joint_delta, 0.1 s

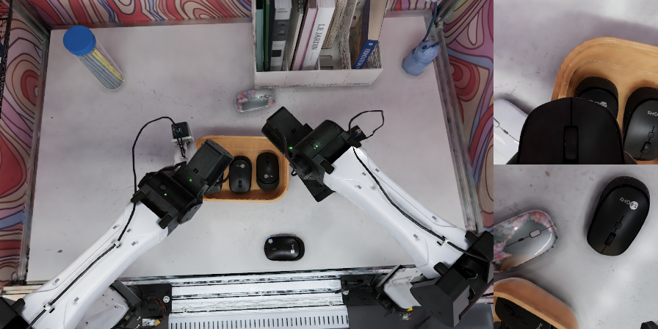R joints 40 103 88 -77 13 98, 275 -132 135, 12 -20 -97, -86 -51 0, 84. L joints -42 87 67 -52 -19 -47, 283 127 130, 43 6 -90, 15 -99 1, 59. Camera 131 17 834, 22 -1 -97, -4 -100 0

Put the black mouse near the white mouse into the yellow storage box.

R458468469483485554499 L438529559474475476460
